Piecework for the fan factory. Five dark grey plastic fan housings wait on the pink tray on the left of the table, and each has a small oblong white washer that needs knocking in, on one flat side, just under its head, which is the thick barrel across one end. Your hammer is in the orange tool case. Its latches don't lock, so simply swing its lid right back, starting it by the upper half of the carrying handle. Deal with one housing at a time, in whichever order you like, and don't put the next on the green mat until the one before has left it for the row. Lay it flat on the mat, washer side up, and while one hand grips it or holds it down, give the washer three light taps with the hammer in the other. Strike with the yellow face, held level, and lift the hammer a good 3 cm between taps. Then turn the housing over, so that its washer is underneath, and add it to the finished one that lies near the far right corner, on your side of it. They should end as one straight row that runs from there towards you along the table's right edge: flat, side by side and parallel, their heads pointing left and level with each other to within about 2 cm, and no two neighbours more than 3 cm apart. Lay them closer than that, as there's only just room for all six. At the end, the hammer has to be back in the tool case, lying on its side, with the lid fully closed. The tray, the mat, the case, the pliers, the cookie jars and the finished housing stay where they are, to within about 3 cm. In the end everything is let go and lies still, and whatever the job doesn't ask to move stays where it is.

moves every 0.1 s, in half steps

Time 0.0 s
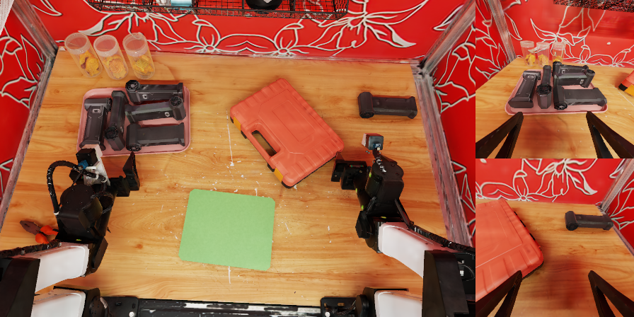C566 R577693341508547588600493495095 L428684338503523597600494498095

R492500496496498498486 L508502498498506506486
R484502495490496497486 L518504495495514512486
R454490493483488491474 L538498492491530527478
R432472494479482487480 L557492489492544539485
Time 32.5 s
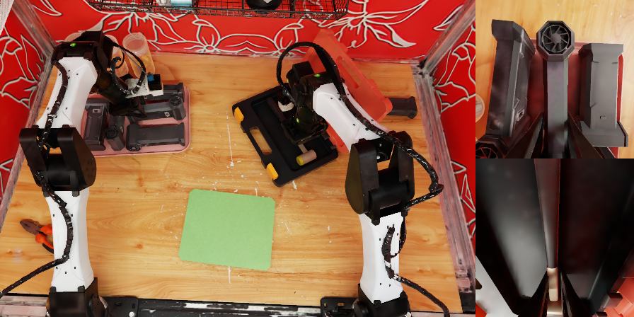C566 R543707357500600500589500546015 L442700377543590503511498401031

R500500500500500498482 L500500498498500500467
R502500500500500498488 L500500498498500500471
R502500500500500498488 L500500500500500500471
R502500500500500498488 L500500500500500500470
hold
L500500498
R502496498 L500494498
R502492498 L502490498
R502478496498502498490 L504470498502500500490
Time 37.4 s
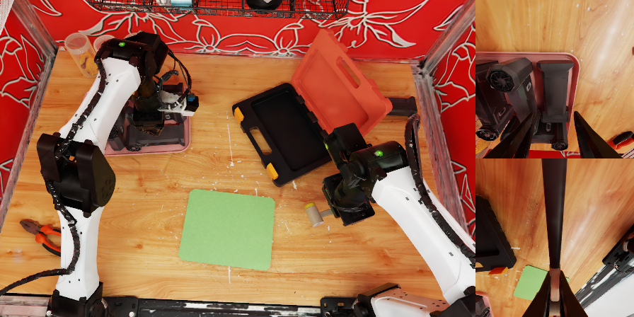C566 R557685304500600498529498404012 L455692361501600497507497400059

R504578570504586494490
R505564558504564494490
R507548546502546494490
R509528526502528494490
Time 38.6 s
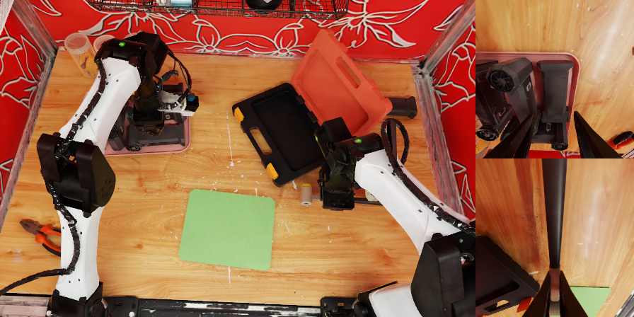C566 R558696313502600499494499400012 L455692361501600497507497400059

hold
hold
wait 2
R500510498 L502508502502500500500
R500520500500500502490 L502518504
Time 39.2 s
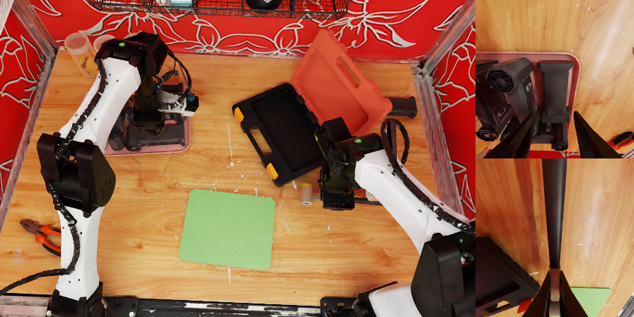C566 R558696313503600499493499400012 L455692361501600497507497400059

R500540500500500504490 L502536506504500498500
R500556500 L502548508
R498556502 L504554508506502498500
R494550506502498506490 L505546514510502497500
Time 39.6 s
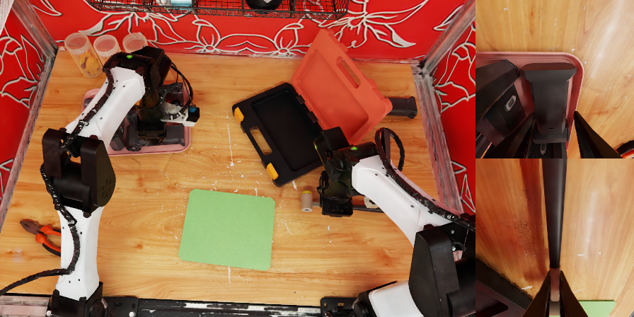C566 R559704311504600496492496400012 L454702359500600494506494400059

R493532510504498506490 L505534516512502497500
R493522510504498506490 L505534512508500498500
R490512509504496506490 L505516510506500498500
R492508504502496506490 L505502510506500498500
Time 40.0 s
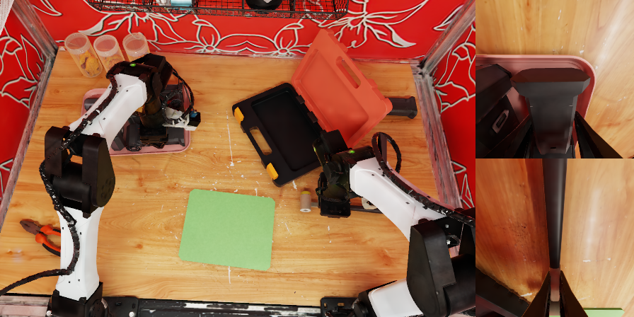C566 R559706312503600498492498400012 L454707360500600496506496400059

R492506502500496506490 L502498508
R494506500 L502498504
R494506498498496504490
R492506498498496504490
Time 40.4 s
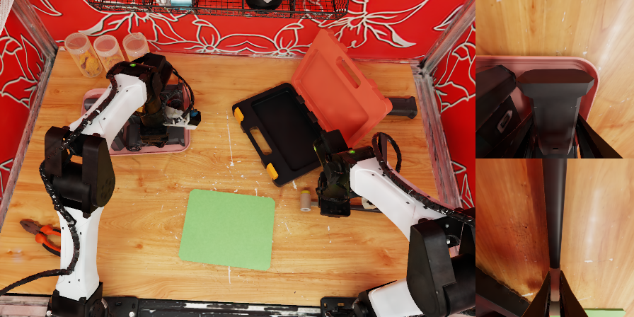C566 R559707312503600498492499400012 L455708360501600497506497400059

R492504498
R494502498
R496500498 L502496500
L502494500
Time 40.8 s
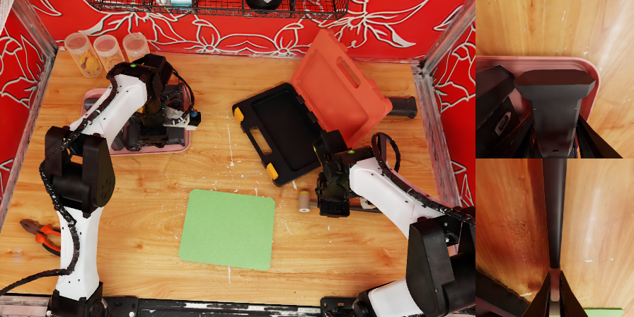C566 R559707312501600498493498400012 L455708360501600497506497400059

L502494500
L500494502
L500494502
L500494502
L500494502
L500494502
hold
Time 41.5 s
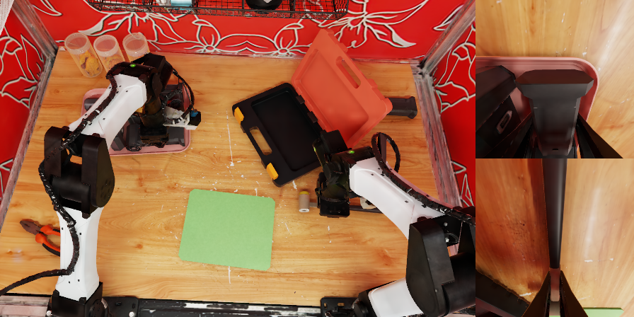C566 R558707312501600498493498400012 L455708360501600497506497400059

hold
hold
hold
R500500502 L500500500500500500460
R500502502 L500500500500500500460
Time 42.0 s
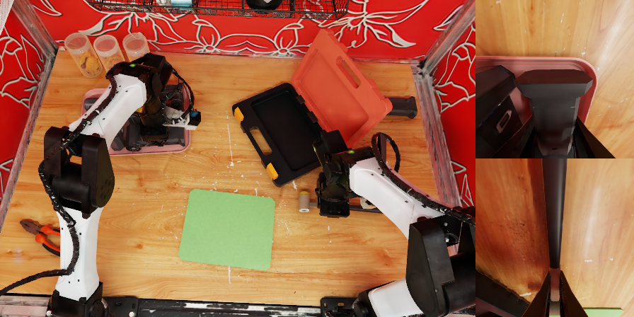C566 R558707312501600498493498400012 L455707360501600497506497400049

L500500500500500500460
R500504500 L500500500500500500460
R500504500500500500524 L500494500500500500460
R502504500500500500524 L498490498
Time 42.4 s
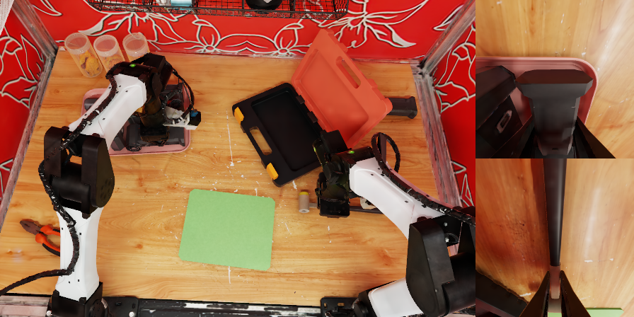C566 R558707312501600498493498400025 L455707360501600497506497400049

R502494498500500500520 L498472498
R502484496 L498454496
R498456494498496502500 L504422500506496498490
R496430494498490502500 L510400501512494495490
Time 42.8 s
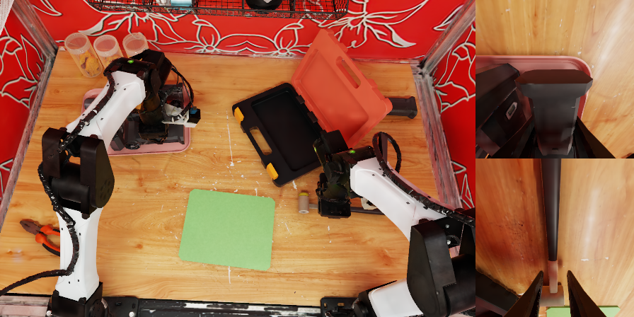C566 R559705311501600497494497400035 L455703360502600498506498400049

R484410497499474510506 L526380495525486485490
R474408493499458516506 L541372488537478476490
R463422484495438524507 L557372473546468461490
R455434479496422530505 L572378470555464449490
